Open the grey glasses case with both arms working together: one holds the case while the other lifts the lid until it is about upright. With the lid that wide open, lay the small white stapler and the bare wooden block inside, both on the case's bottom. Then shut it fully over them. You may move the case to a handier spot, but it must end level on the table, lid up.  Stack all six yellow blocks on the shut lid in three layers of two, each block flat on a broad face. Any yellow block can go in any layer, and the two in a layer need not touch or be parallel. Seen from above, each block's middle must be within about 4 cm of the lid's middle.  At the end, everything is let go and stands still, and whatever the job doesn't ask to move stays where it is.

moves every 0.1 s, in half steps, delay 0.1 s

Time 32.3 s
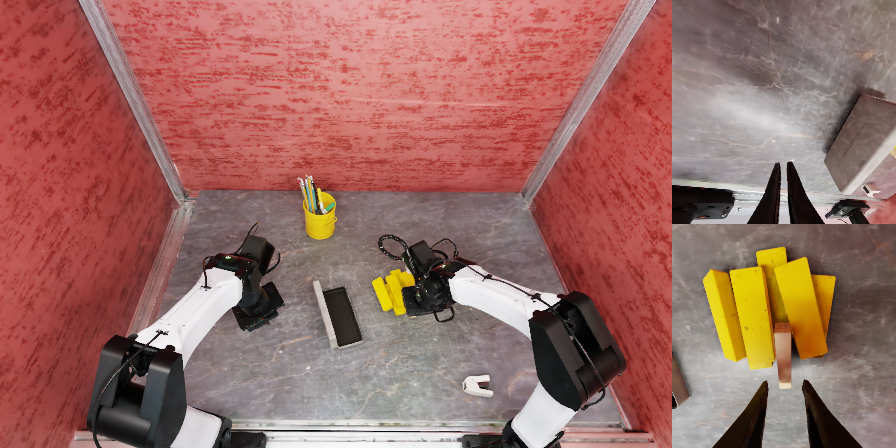C551 R547712355496597524598500520032 L459700339515599507585484551005

R501528506
R503532502
R506532499
R504526498
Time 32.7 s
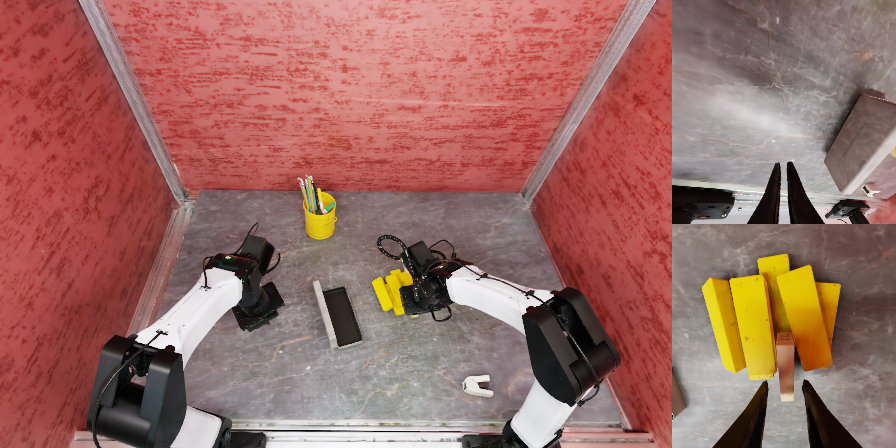C551 R546714357495597525598500520032 L459700339515599507585484551005

R504520495
R504516495
R505514494
R506514492
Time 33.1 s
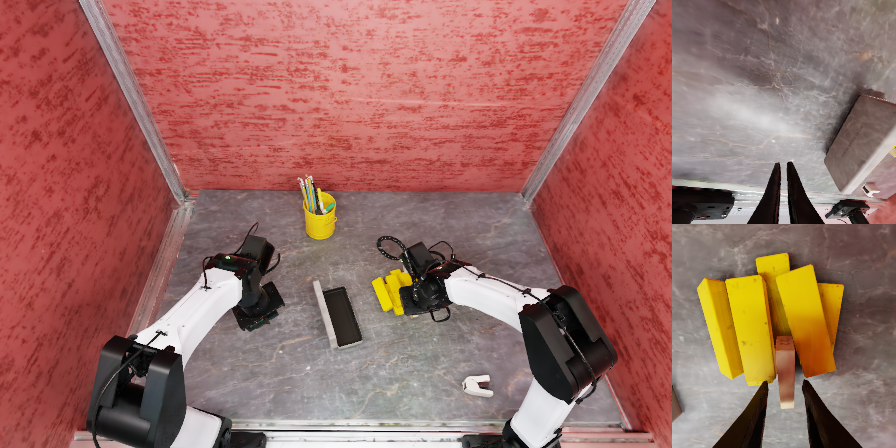C551 R546715357495597525598500520032 L459700339515599507585484551005

R506514492
R505512494
R502508497
hold
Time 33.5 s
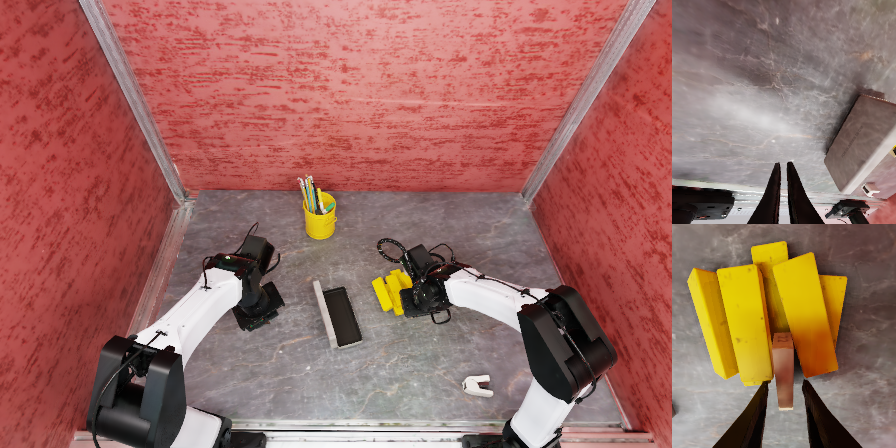C551 R547716356495597525598500520032 L459700339515599507585484551005

hold
hold
hold
R502500501500498500495
R503500500500498500495
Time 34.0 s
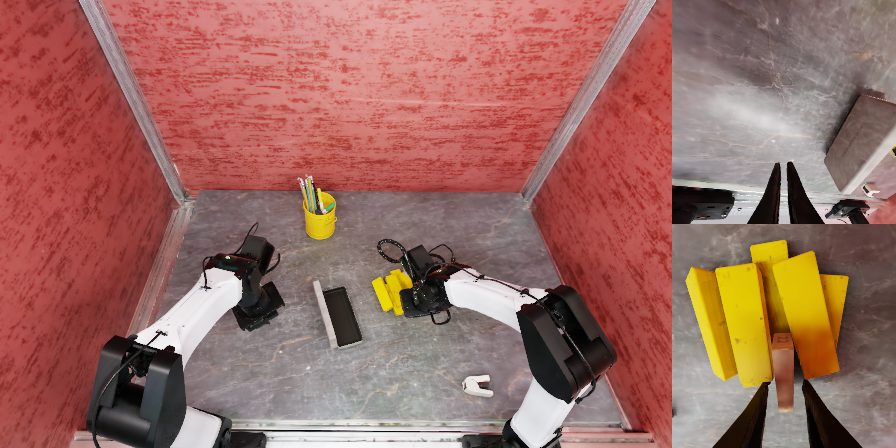C551 R547717356495597525598500520031 L459700339515599507585484551005

R501500498500500500493
R501500498500500500493
R500498500500500500493
R499498502500500500493
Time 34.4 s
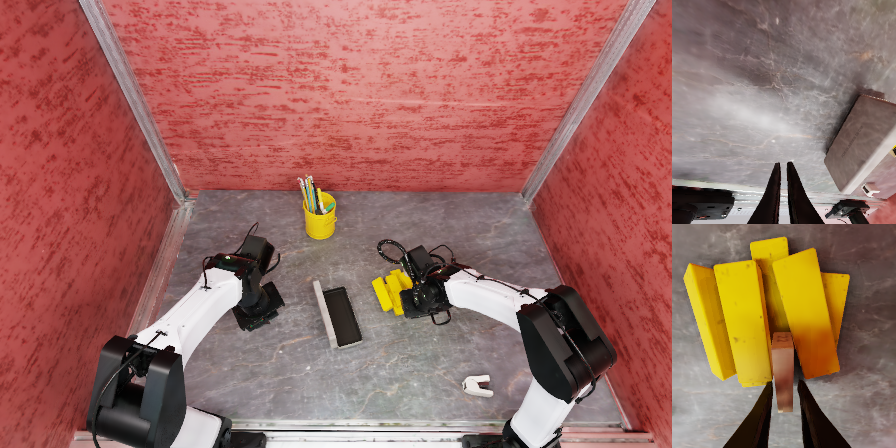C551 R547717356495597525598500520021 L459700339515599507585484551005

R499498502500500500493
R500498500500500500493
R500498500500500500494
R499498502500500500495
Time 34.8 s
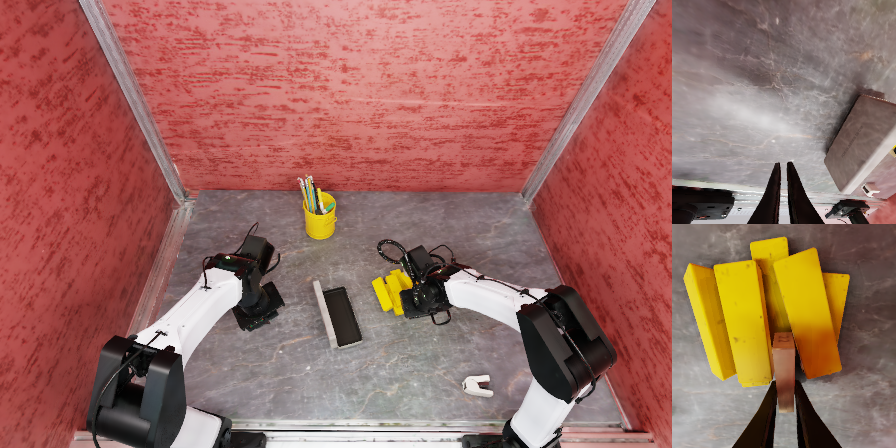C551 R547717356495597525598500520015 L459700339515599507585484551005

R499498502500500500495
R499498502500500500495
R497466500500500500507
R494436501
R475424503497498500500
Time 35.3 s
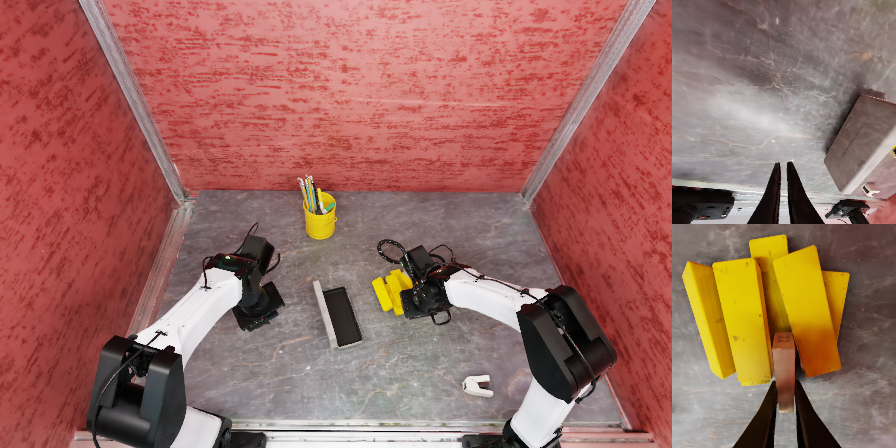C551 R547716356496597523598499520014 L459700339515599507585484551005

R456420504497498500500
R434442497491496498500
R419468488485496496500
R421498482480496493500
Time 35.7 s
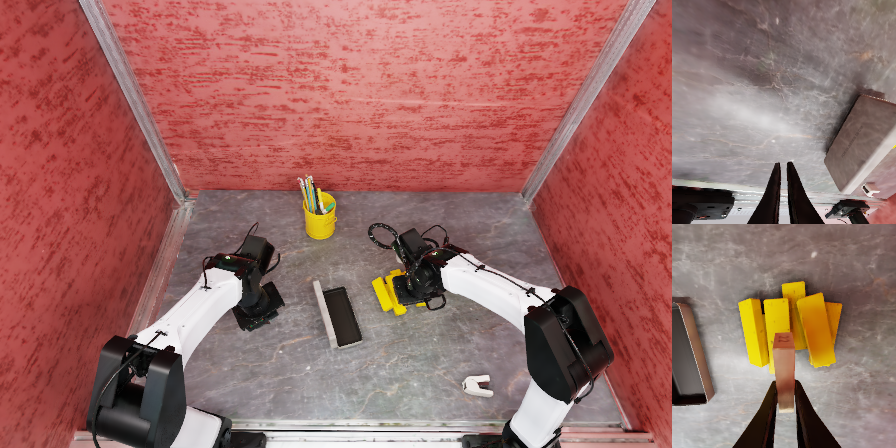C551 R539705359494597524597500523014 L459700339515599507585484551005

R426510478476498492500
R425504480478500493500
R417496484479500494500
R441494482482500497500
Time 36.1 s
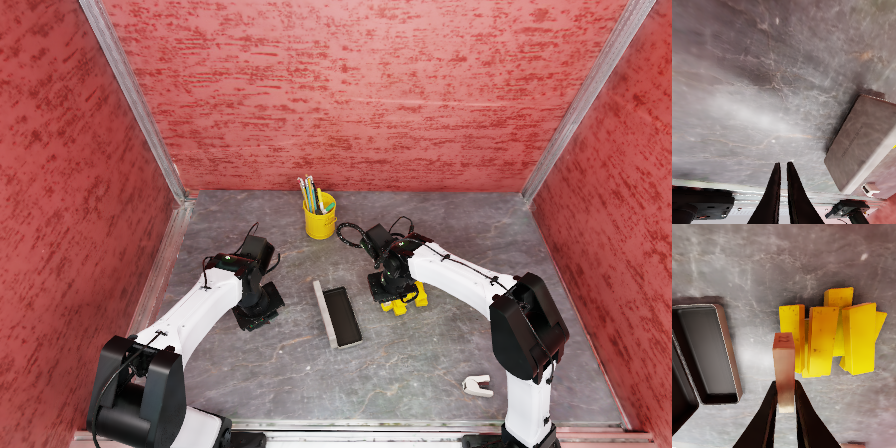C551 R526706359497599515596498527014 L459700339515599507585484551005

R441498478481500495500
R441500475479500494500
R426500481479498494500
R440502476481498495500
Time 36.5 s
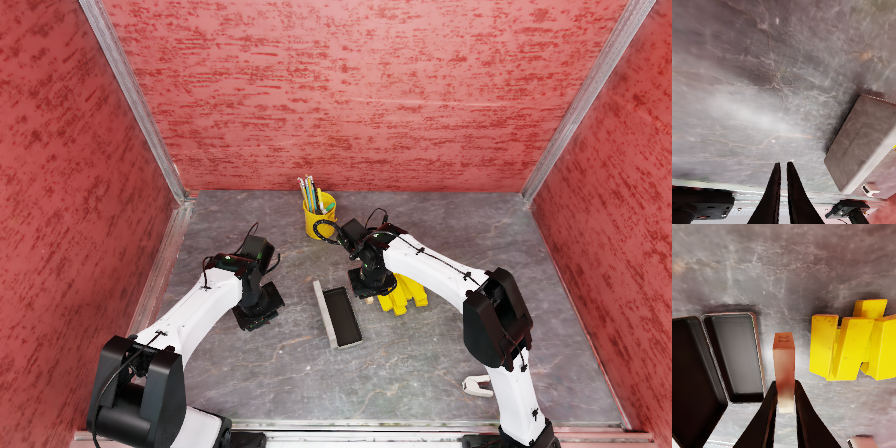C551 R512705361498600510596499529014 L459700339515599507585484551005

R456506471481500495500
R469506471482502494500
R467508477484500495500
R470508477486500495500
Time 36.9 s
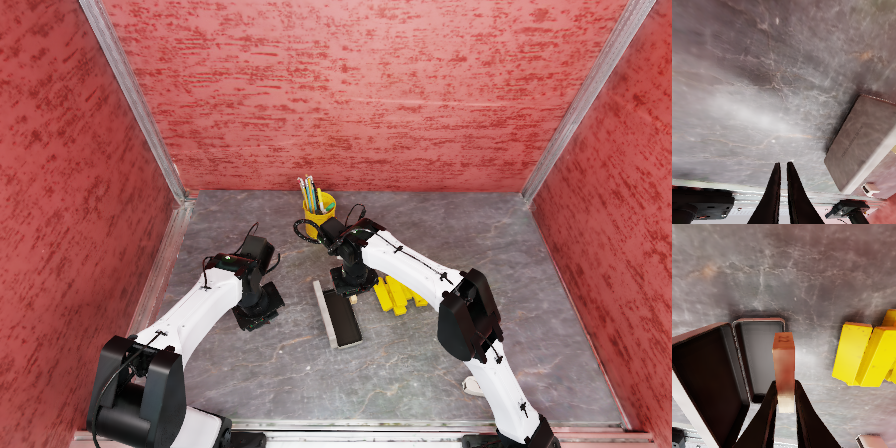C551 R506705360499600505595500531014 L459700339515599507585484551005

R482516474486500495500
R492518474488502496500
R496520479490502497500
R493520482491502498500
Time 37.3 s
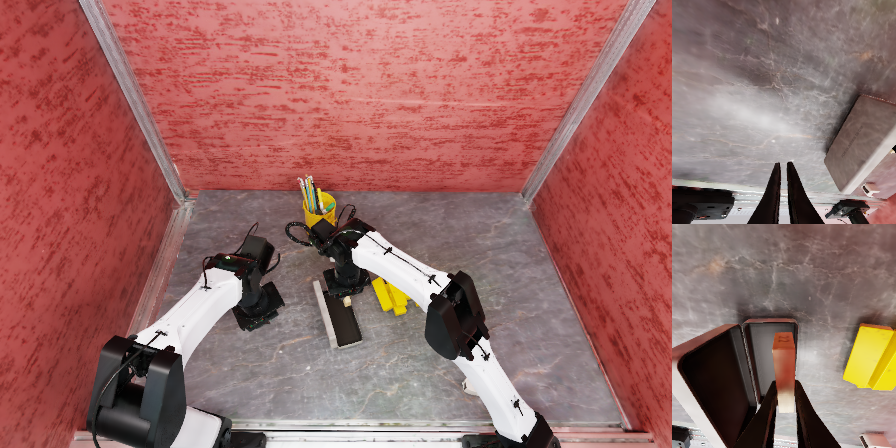C551 R503707359500600502595499531014 L459700339515599507585484551005

R492524484494502498500
R491526485494502498500
R491522485
R491520485
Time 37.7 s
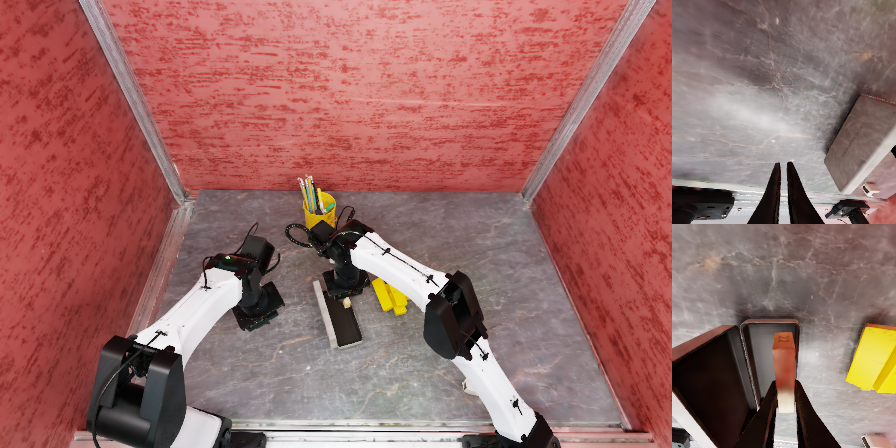C551 R502709359501600501595499531014 L459700339515599507585484551005

R494518485
R494516485
R494514485
R494514485
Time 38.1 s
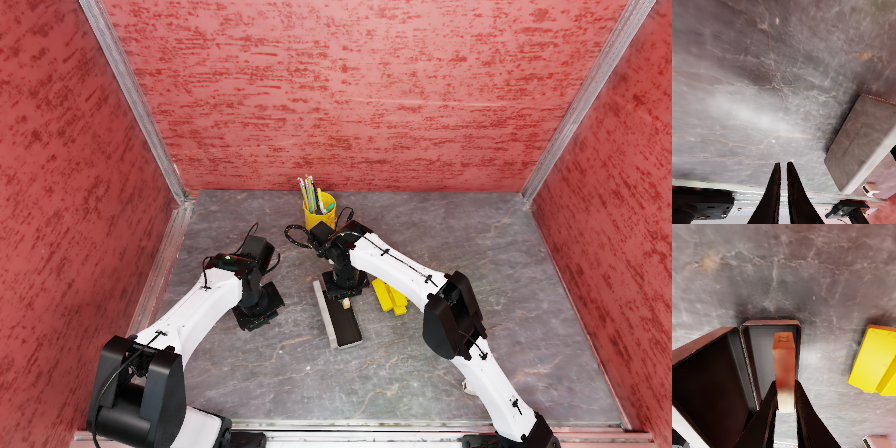C551 R502709359501600501595499531014 L459700339515599507585484551005

R495514486
R499510489
R501504496
hold
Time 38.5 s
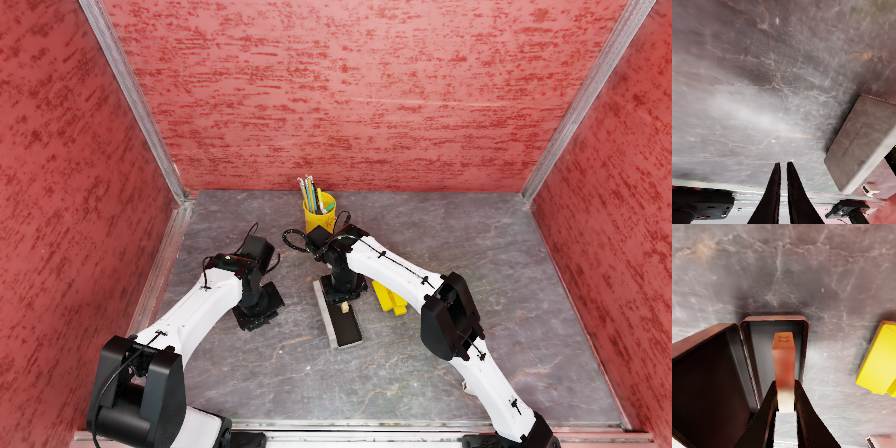C551 R501711357502600498595499531014 L459700339515599507585484551005

hold
hold
hold
hold
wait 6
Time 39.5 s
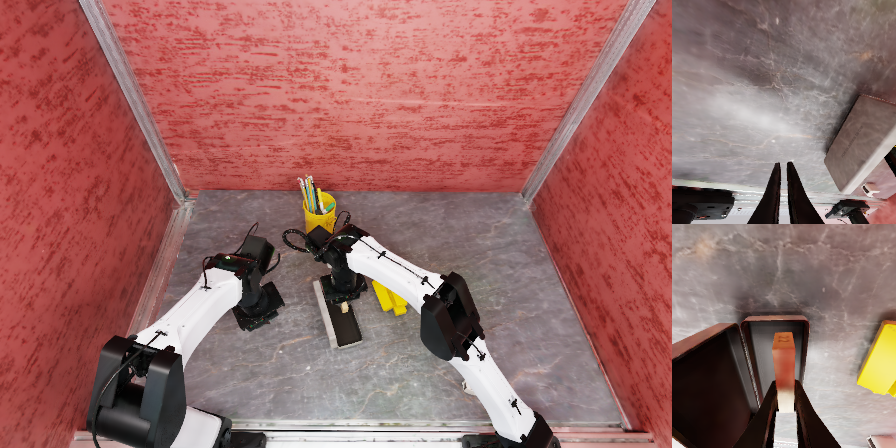C551 R501711357501600498595499531014 L459700339515599507585484551005

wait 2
R500516503
R498534503500504500500
R495538509
R496540512
R496528512
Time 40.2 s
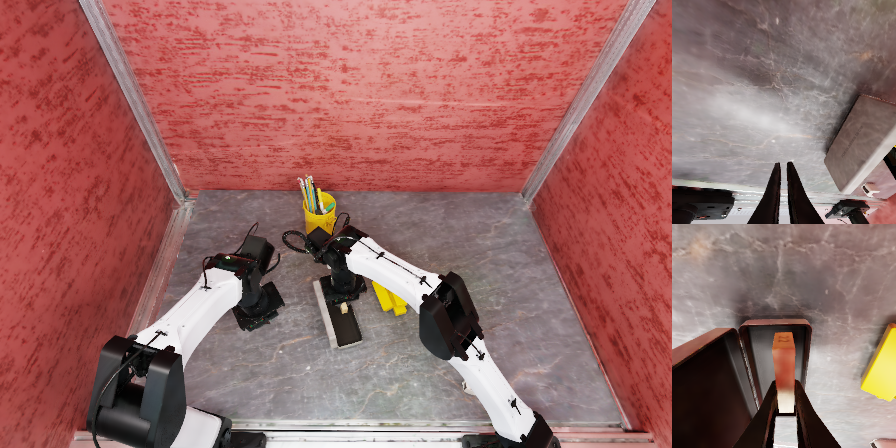C551 R501714357502600498595499530014 L459700339515599507585484551005

R495512509
R494498511
R495494509504502505500
R495494509504502505514
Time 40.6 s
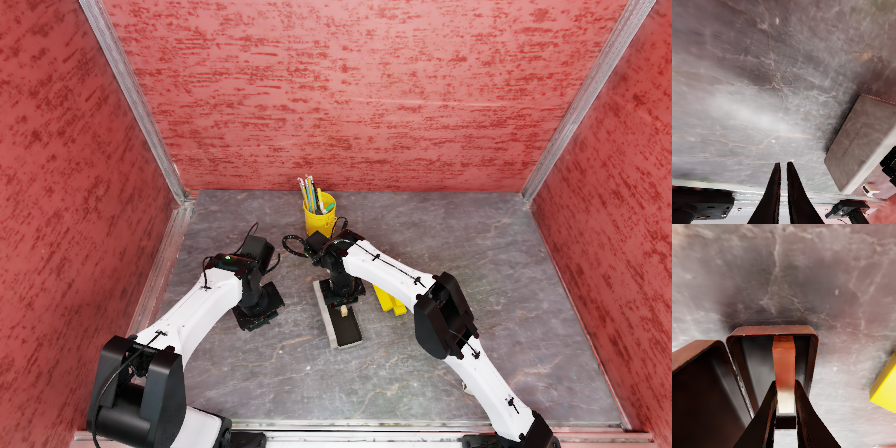C551 R501717358503600497595498530014 L459700339515599507585484551005

R495494509504502505514
R496494505503502502510
R499494502
R498494499
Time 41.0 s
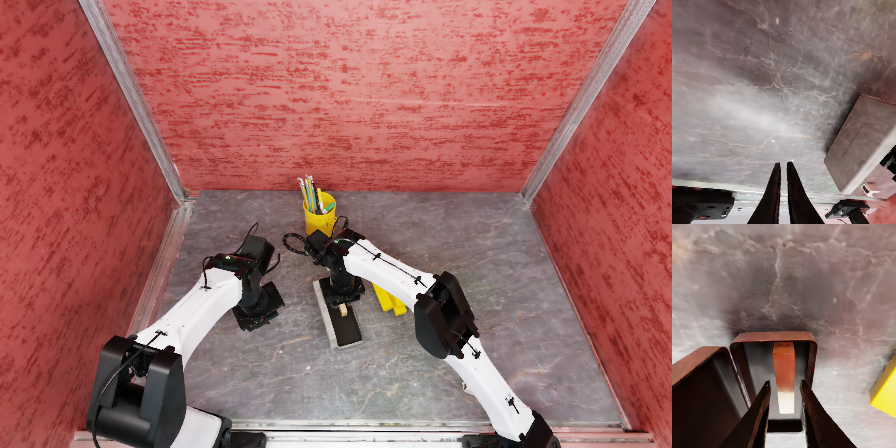C551 R500717359501600498596499529027 L459700339515599507585484551005

R501494498
R502466497
R506436495500498500500
R521422486500490500530
R534422478502482501530
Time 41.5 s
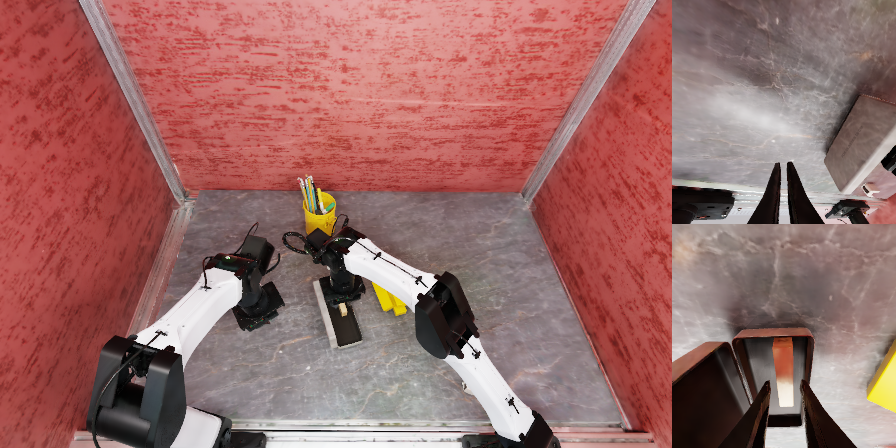C551 R500715359501600498596499529034 L459700339515599507585484551005

R560446461498472499516
R574464453500464500500
R558478467503464502500
R552486472505462506500
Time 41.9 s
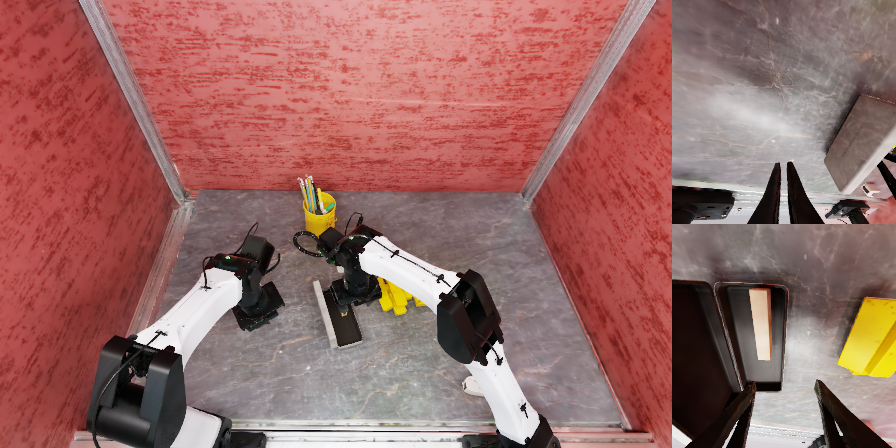C551 R511708351504600495592498538057 L459700339515599507585484551005

R548488477508458509500
R552492472505460506500
R554488473507458508500
R554486473507456508500
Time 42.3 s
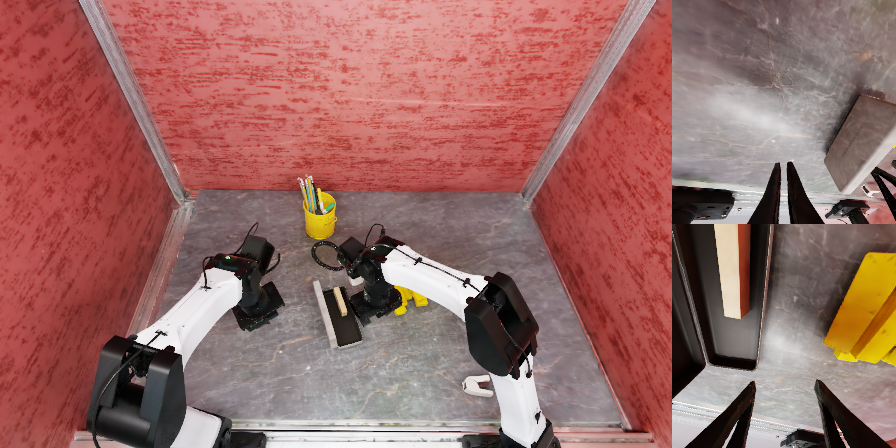C551 R522708344504600496584499555057 L459700339515599507585484551005

R552490472505458506500
R556490470505456506500
R557492468505454506500
R556494467504458505500
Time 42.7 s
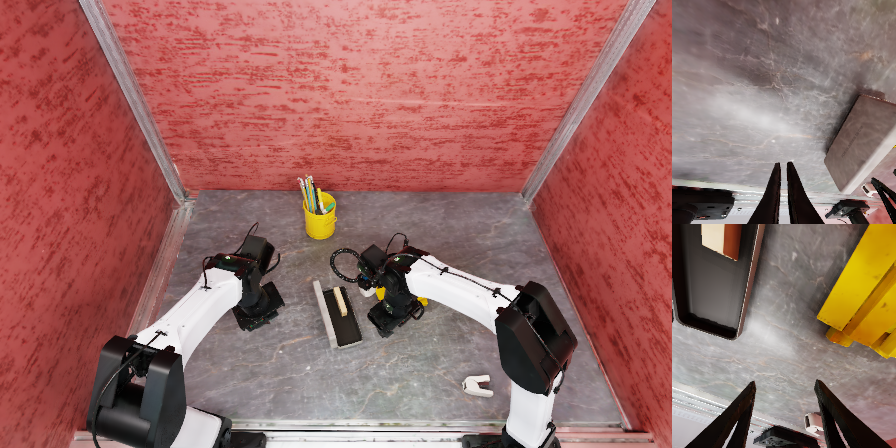C551 R533707338503600497573500569057 L459700339515599507585484551005

R556494467504456505500
R558496467505454504500
R558498467503458502500
R560496465503456502500
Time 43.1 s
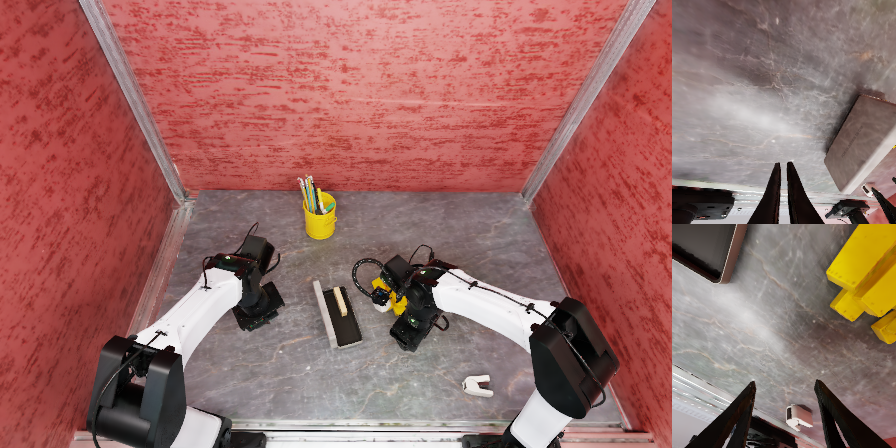C551 R542707332502600497561501579057 L459700339515599507585484551005

R562496465503454502500
R561498464503456502500
R563498460502456501500
R566498460502454501500
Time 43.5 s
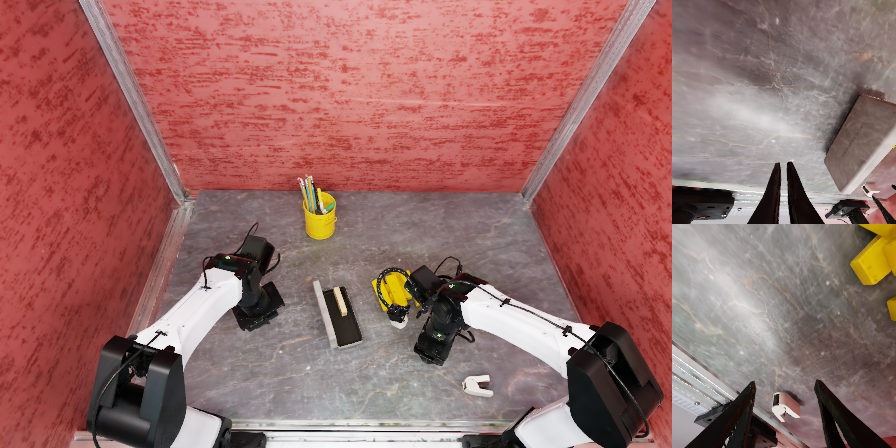C551 R553707325501600499546501589057 L459700339515599507585484551005

R561500464500456500500
R564500459500454500500
R566502457498452499500
R567502453497454498500
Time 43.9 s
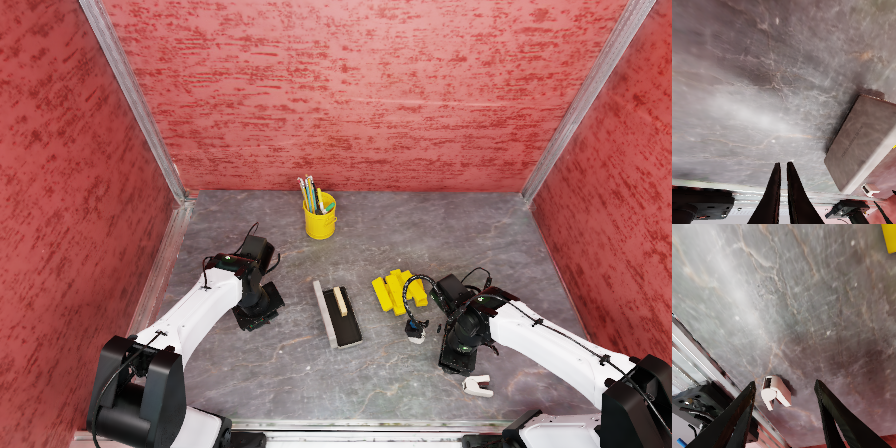C551 R563707320500600501530499595057 L459700339515599507585484551005

R560502455497458498500
R549502459495462496500
R541502463495466496500
R534502468494470495500
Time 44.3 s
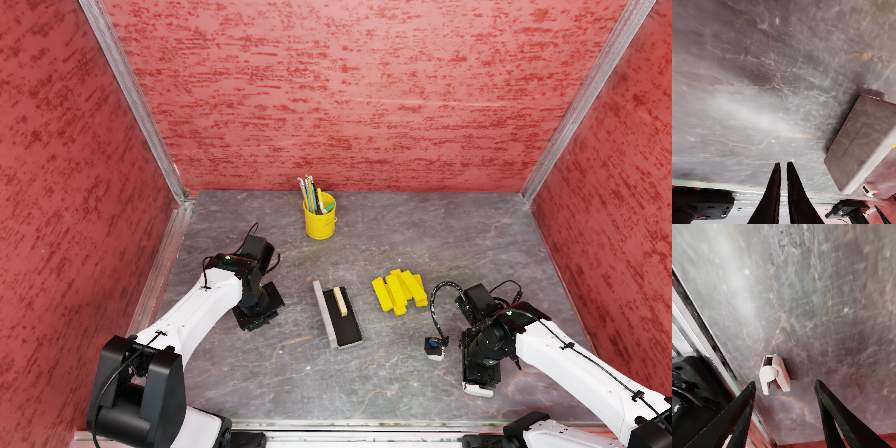C551 R572707315499600502514498599057 L459700339515599507585484551005

R530502470494474495500
R525504474494478495500
R521508476492482497500
R520510477492484497500
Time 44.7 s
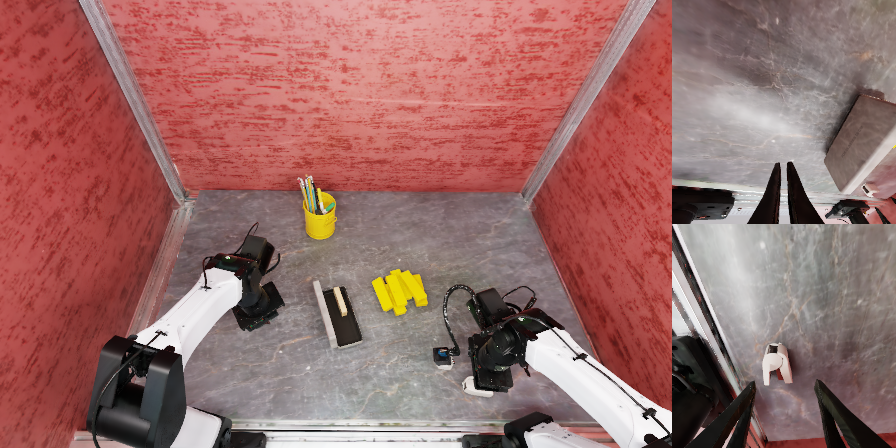C551 R576707312500600503506497600057 L459700339515599507585484551005

R517514478492486497500
R516514479494486498500
R511510483496490499500
R509506489497492498500
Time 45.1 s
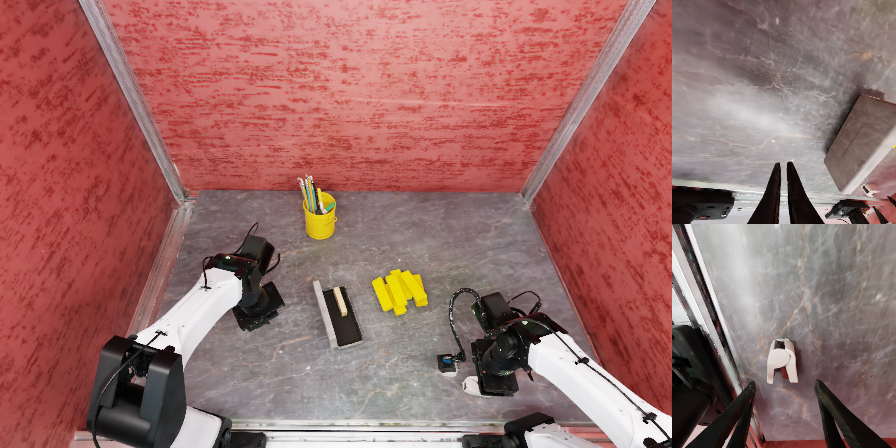C551 R578709310500600501502499600057 L459700339515599507585484551005

R503502492498492499500
R502502494498494499500
R502502494
R503502492
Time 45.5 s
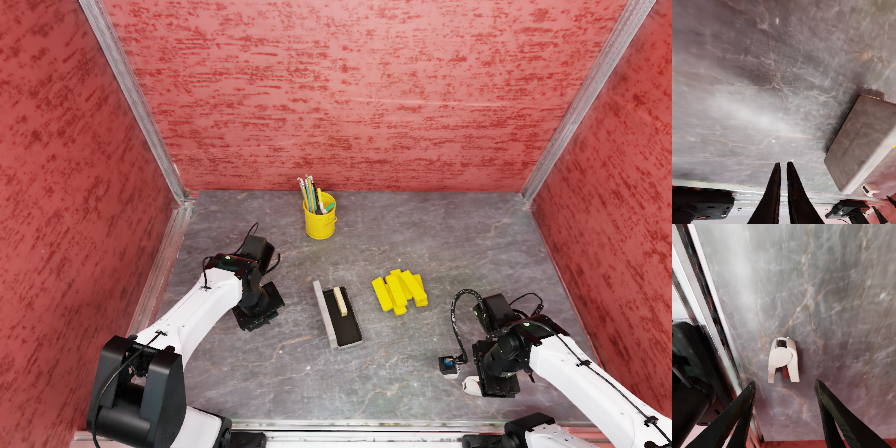C551 R578709310500600501501499600057 L459700339515599507585484551005

R502502494
R502502494
R501500496
R502500497
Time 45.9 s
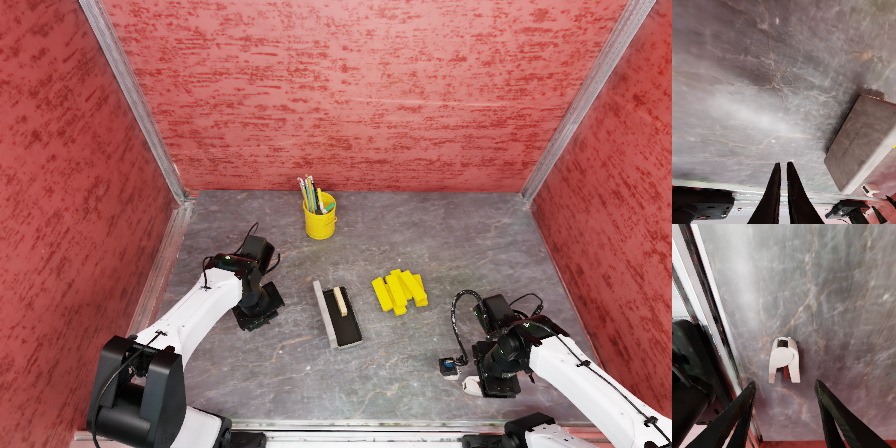C551 R578709310501600501499499600057 L459700339515599507585484551005

hold
hold
R500514497497502500500
R498526499497504500500
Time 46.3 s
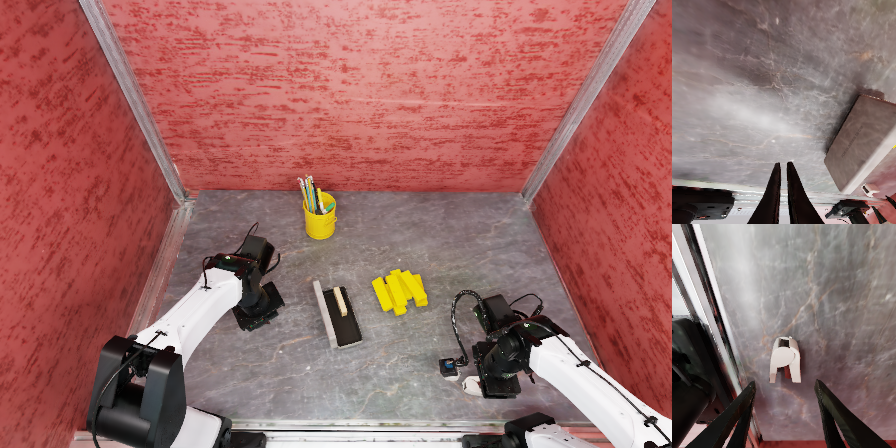C551 R578709310501600500499500600057 L459700339515599507585484551005

R499534502497506500500
R497532508500508500500
R495520514503508502500
R493516515506506502500
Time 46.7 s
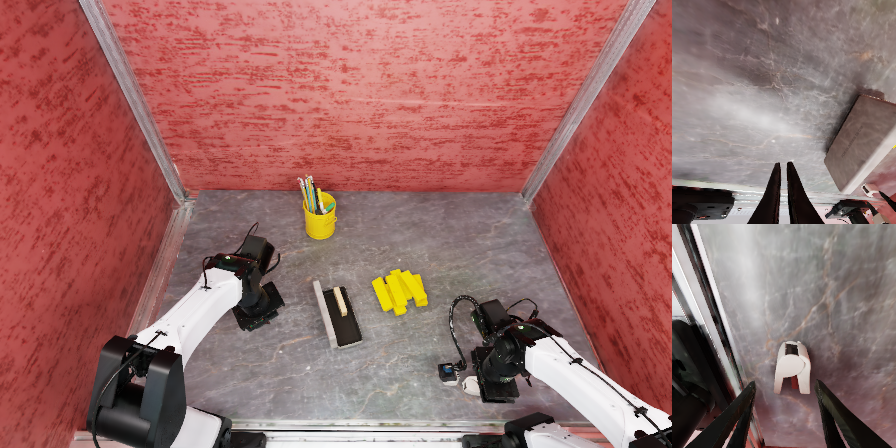C551 R579714308502600497499503600057 L459700339515599507585484551005

R495516514506506502500
R495520509503506502500
R495522509502506501500
R495520509
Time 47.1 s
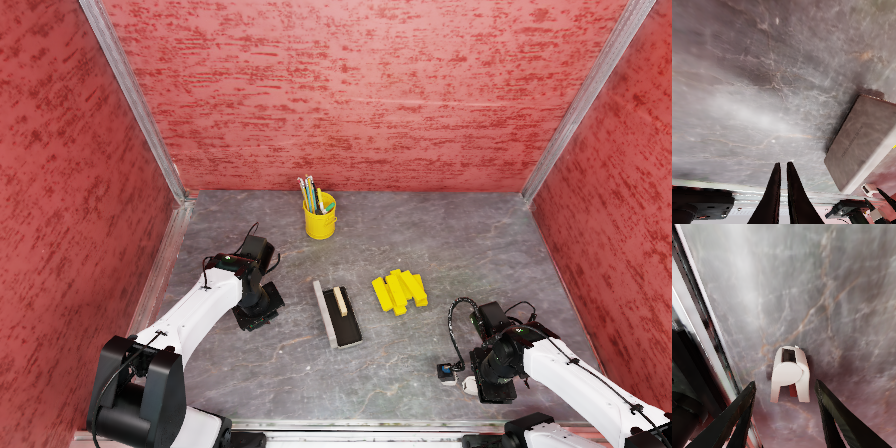C551 R579716308502600498500502600057 L459700339515599507585484551005

R494514511
R495508509503504502500
R495504509
R497504508
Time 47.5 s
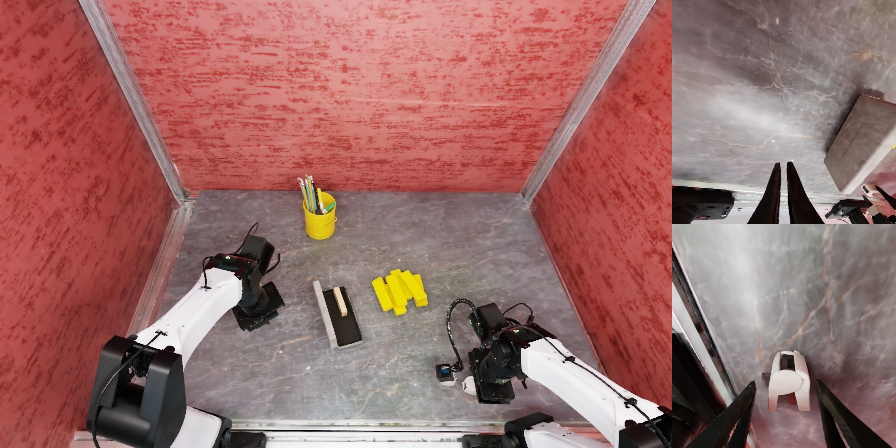C551 R579718309501600499501501600057 L459700339515599507585484551005

R496504505
R496504505
R496502505
R498502503
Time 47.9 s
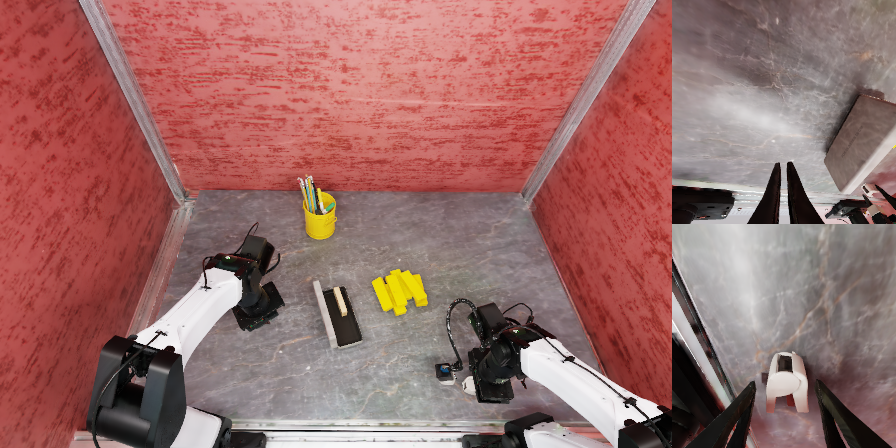C551 R579718309501600499501501600057 L459700339515599507585484551005

hold
hold
hold
hold
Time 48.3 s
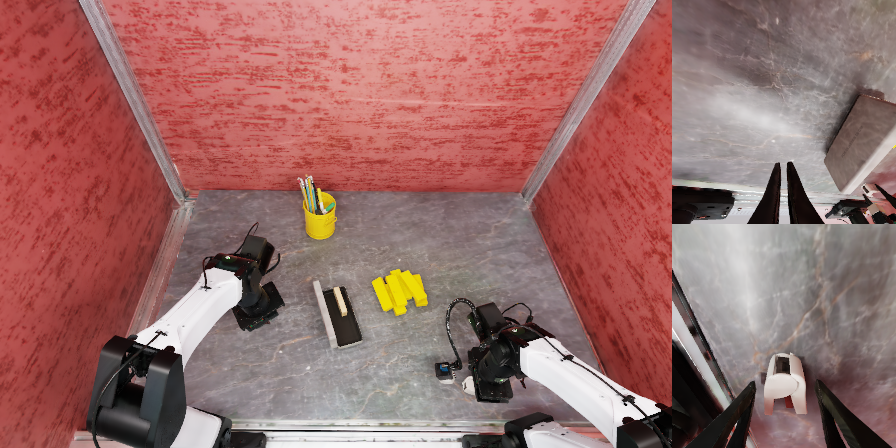C551 R578718310501600500502500600057 L459700339515599507585484551005

hold
R498500499500500500495
R498500499500500500495
R500500500500500500493
R500500500500500500493
R500500500500500500493
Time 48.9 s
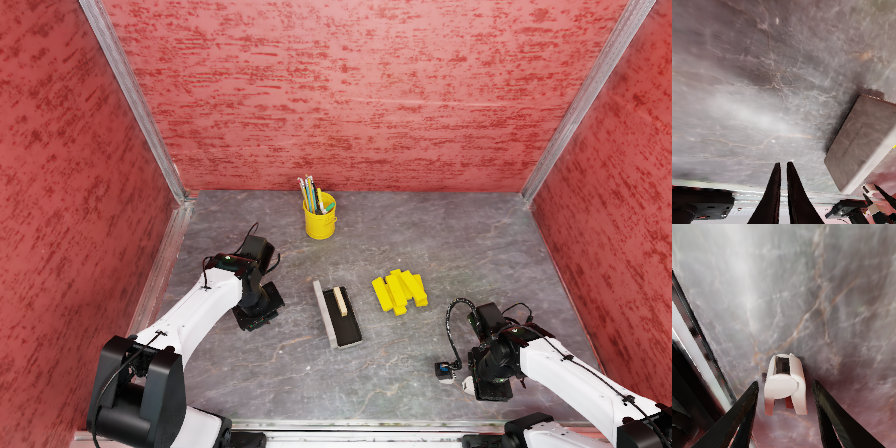C551 R578718310501600500503500600050 L459700339515599507585484551005

R500500500500500500493
R500500500500500500493
R500500500500500500493
R500500500500500500493
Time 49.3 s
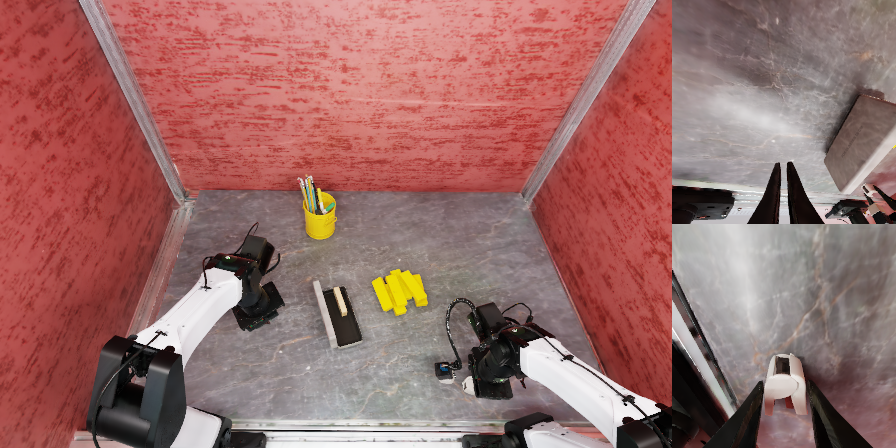C551 R578718310501600500503500600040 L459700339515599507585484551005

R500500500500500500493
R500500500500500500495
R500500500500500500493
R500500500500500500495
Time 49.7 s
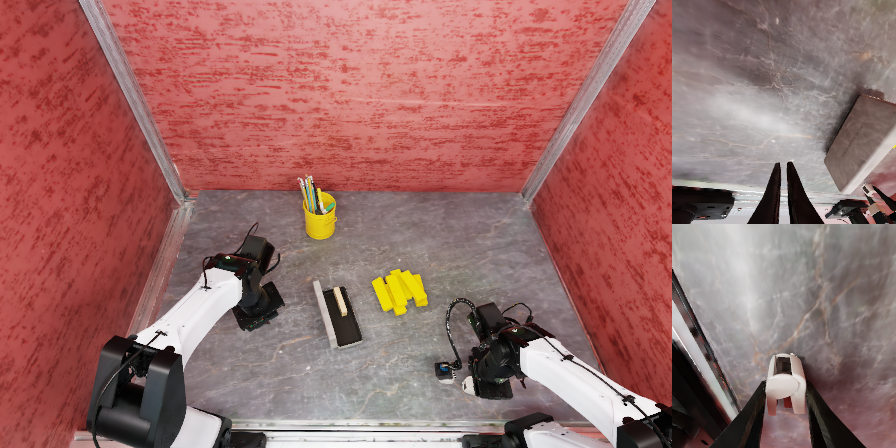C551 R578718310501600499503501600035 L459700339515599507585484551005

R500500500500500500493
R500500500500500500493
R500500500500500500495
R500500500500500500495
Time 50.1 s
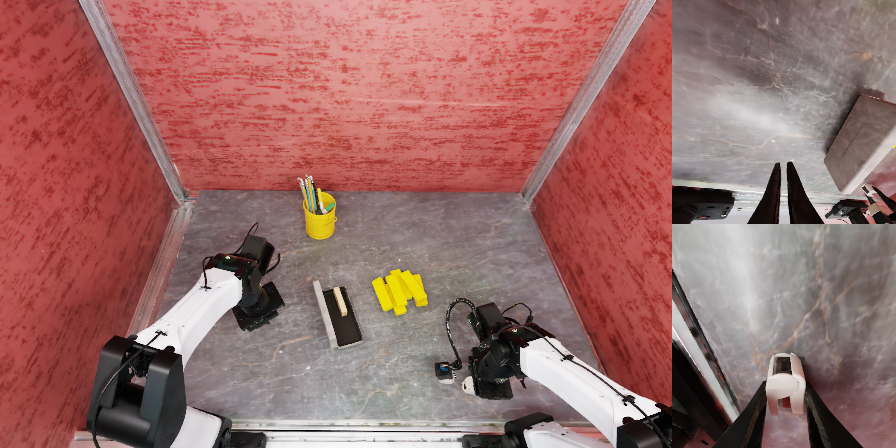C551 R578718310501600499503501600033 L459700339515599507585484551005

R496470502500502500507
R495442504
R476434512500512500500
R458438518502520501500
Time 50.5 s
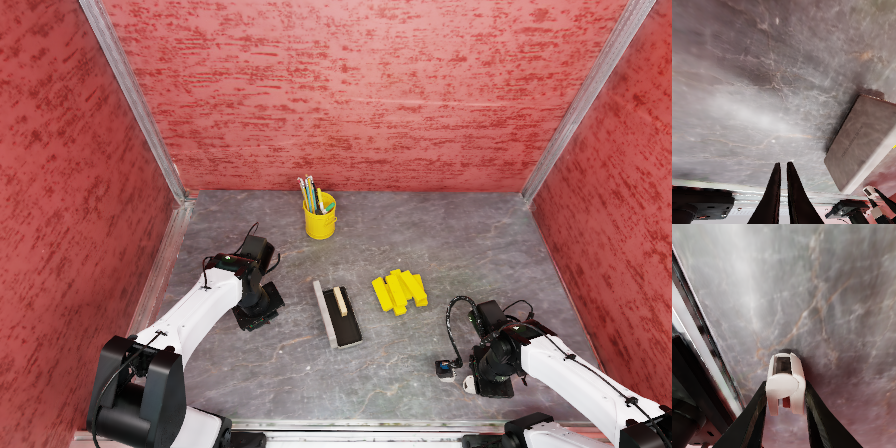C551 R577713311500600500504500600033 L459700339515599507585484551005

R440464519496530499500
R430482522493542500500
R439490524496542499500
R433490532499546502500
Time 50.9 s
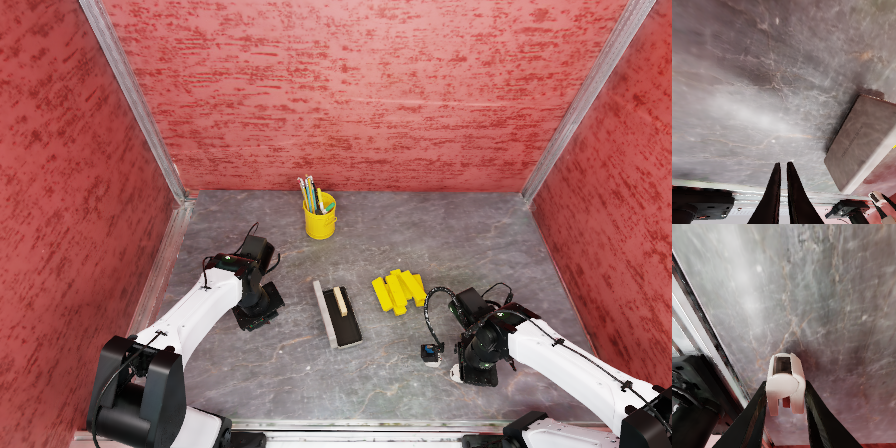C551 R569710314501600498514502599033 L459700339515599507585484551005

R427488540503548502500
R427488540505542504500
R423488541505544504500
R420488542505548504500
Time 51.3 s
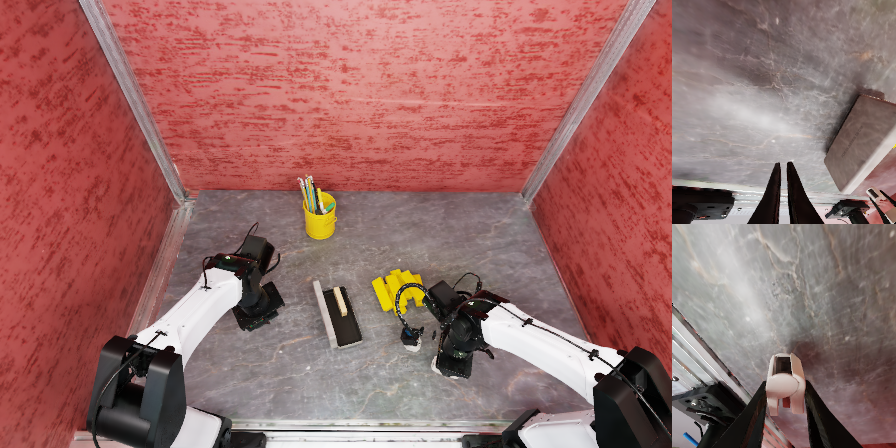C551 R558709318501600496535503594033 L459700339515599507585484551005

R426490541505542504500
R423490541504544505500
R421490540502546504500
R425490538503540502500
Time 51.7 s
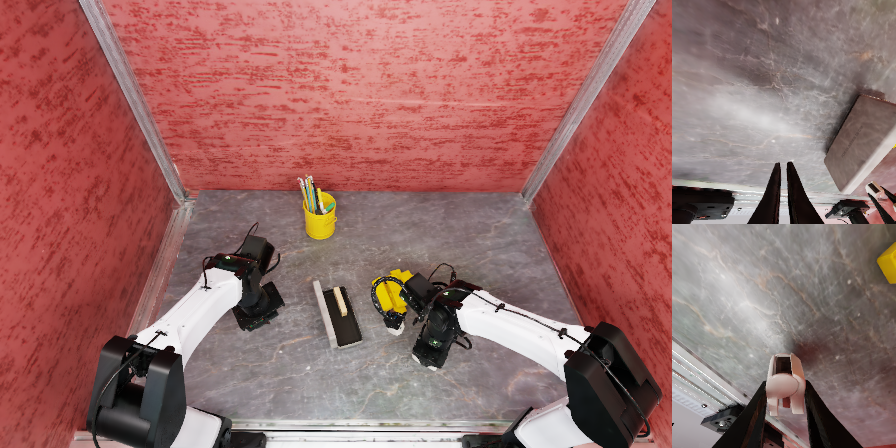C551 R546709324500600496553503585033 L459700339515599507585484551005

R422490536503542502500
R422490536502544501500
R429490534502540501500
R426492534500542503500
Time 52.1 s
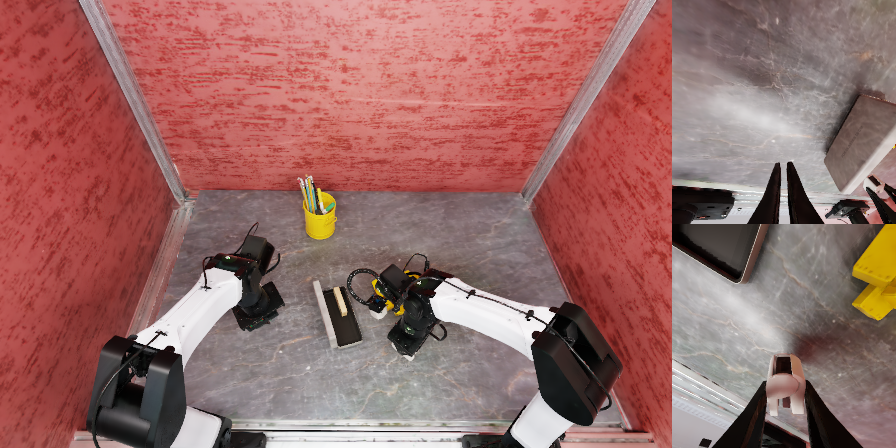C551 R536709329499600497566503575033 L459700339515599507585484551005

R426492531499544502500
R432492529500540500500
R427492532500540500500
R431492528498542499500
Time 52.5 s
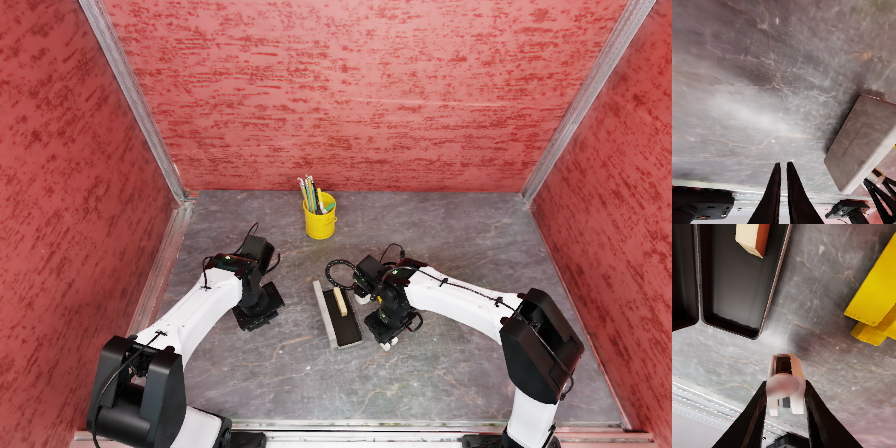C551 R524708335497600497579504561033 L459700339515599507585484551005

R434492527498538499500
R442494523498536499500
R452494516500530497500
R459496514500528497500
